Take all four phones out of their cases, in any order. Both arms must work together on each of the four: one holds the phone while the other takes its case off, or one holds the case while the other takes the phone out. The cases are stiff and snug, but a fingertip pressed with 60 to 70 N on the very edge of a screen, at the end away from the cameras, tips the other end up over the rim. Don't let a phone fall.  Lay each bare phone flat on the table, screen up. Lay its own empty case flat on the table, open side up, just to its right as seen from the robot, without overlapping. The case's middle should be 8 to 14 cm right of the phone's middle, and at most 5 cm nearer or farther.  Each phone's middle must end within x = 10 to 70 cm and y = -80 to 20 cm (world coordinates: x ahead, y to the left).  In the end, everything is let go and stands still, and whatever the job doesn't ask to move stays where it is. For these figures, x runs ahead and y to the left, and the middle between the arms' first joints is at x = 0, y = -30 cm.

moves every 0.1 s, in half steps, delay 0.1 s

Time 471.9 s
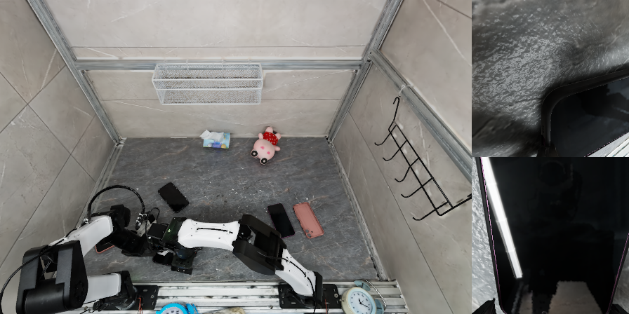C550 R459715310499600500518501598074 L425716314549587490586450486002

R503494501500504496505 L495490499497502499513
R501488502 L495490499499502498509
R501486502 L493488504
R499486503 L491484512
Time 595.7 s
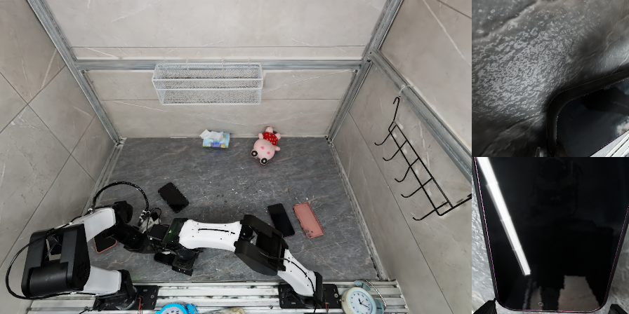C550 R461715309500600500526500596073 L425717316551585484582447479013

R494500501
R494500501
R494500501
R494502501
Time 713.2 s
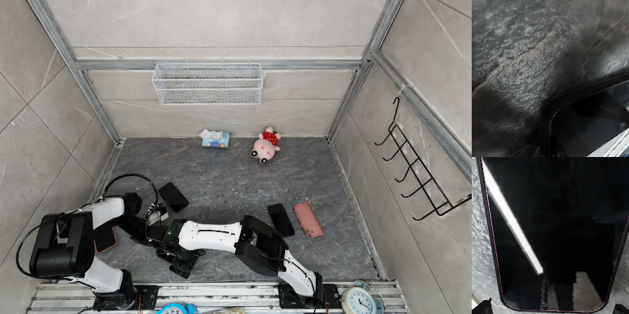C550 R462714307500600499540501591079 L429716322549584477578446469013

R499504503 L504510495
R500504504 L505510493
R500504504 L506516490497500499500
R500504504 L506522490497500499500
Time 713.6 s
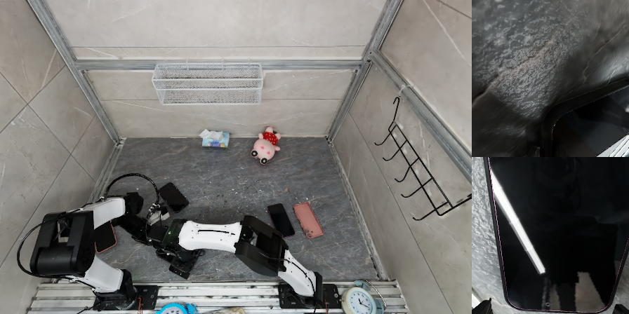C550 R461714307500600498540502591079 L429717322549584478578446467013

R500504504 L506520490
R501504502 L505526488498502501500
R500504500 L504532486
R500504500 L502536483498504504500
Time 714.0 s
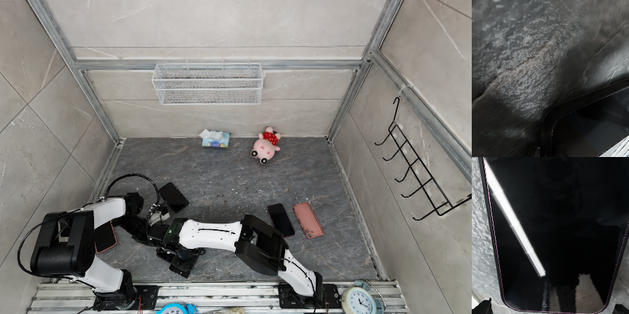C550 R461714307500600497540503591079 L429717322549584478577446467013

R500504500 L501542481498504504500
R500504500 L501542481498504504500
R500504500 L500542484498504504500
L499540487500504504500
R500504500 L499540487500504504500
L499540487500504504500
L499540487500504504500
L499540487500504504500
L499540487500504504500
L499540487500504504500
L499540487500504504500
L499540487500504504500
L499540487500504504500
L499540487500504504500
L499540487500504504500
L499540487500504504500
L499540487500504504500
L499540487500504504500
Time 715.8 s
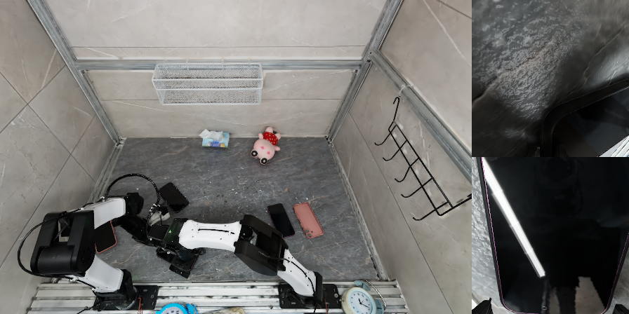C550 R461715308500600497540503591079 L429717322549584478577446467013

L499540487500504504500
R501498502 L499540487500504504500
R500498504 L499540487500504504500
R500500504 L499540487500504504500
R502502503 L499540487500504504500
R502502503 L499540487500504504500
R501502502 L499540487500504504500
L499540487500504504500
L499540487500504504500
R503504501 L499540487499504505500
R503502501 L499540487499504505500
R503504501 L499540487500504504500
R504502500 L499540487499504505500
R504502500 L499540487500504504500
L499540487500504504500
L499540487499504505500
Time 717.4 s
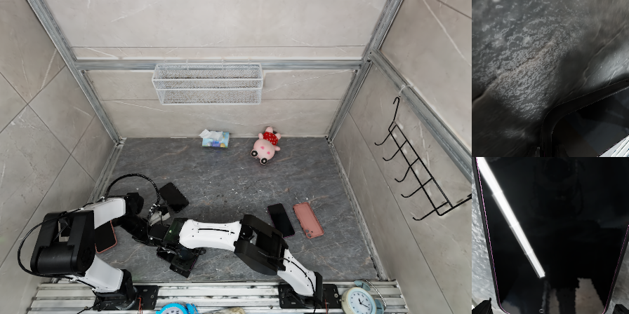C550 R461715308500600497540503592079 L429717322549584478577446467013

L499540487499504505500
L499540487499504505500
L506554487502506503500
R500502500 L511562491504510502500
R500506500 L511568491506510503487
R500508500 L511572491507512505487
R500510500 L508578493510512506493
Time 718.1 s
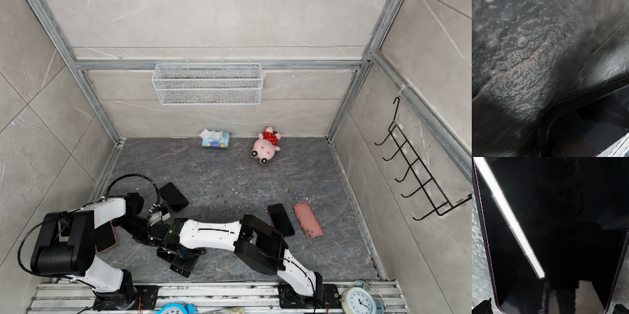C550 R462716308500600497540503592079 L430716322550583477577445468006

R497512499 L509592483509514507500
R497512499 L512592484509514507500
R496512500 L514600480509514507500
R496514500 L512592484510514506500
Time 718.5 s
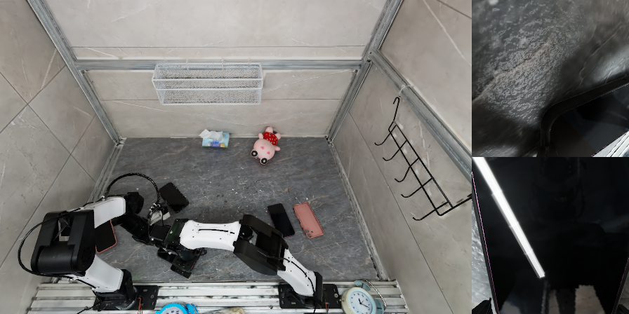C550 R462717308500600497540503592079 L430716322550584477577445467001

R497516499 L511588487510512506500
R499518498 L511588487510512506500
R499518498 L509586488510514506500
R497516499 L509586488510514506500
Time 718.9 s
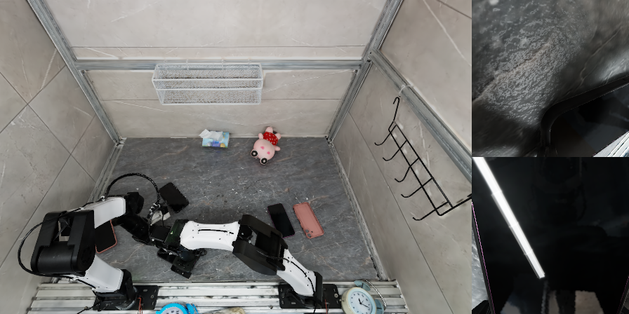C550 R462718308500600497540503592079 L430716322550584477577445467001

R497514499 L508584486510514506500
R497514499500500500485 L509584488510514506500
R497512499500500500485 L506584487510514506500
R496510498498500501490 L506582487510512506500
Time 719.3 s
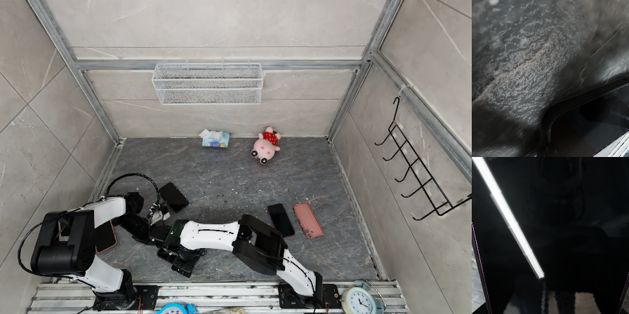C550 R462718308500600498540502592074 L430716322550584477577445467001

R496510498498500501491 L506582487510514506500
R496510498500500500491 L506580487510514506500
R496508498 L505580488510514506500
R496508498 L505578488510514506500
R496506498 L505578488510514506500
R497504499 L505578488510514506500
R497502499 L505576488510514506500
L502566492510512506500
R497500499 L501554495507510505500
R497498499 L500544496507508505514
R497496499 L497534499506506503513
R497494499 L497526499506506503509
R497492499 L504518495502504499500
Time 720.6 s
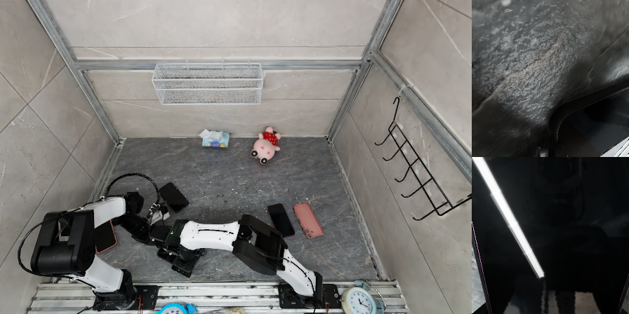C550 R462718308500600498540502592074 L429717323548585478578447466012

R497492499 L506516490499502498500
R497490499 L504508491
R497490499 L504508491
R497488499 L502510492
R497488499 L503510494
R497486499 L503510494
R500500500 L500500500500500500500
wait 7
R500500500500500500514
R500500500500500500507
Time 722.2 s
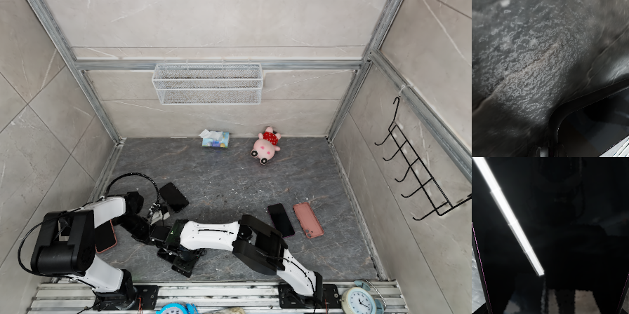C550 R462718308500600497540502592076 L429717323548585478578447466012

hold
R502500503
hold
hold
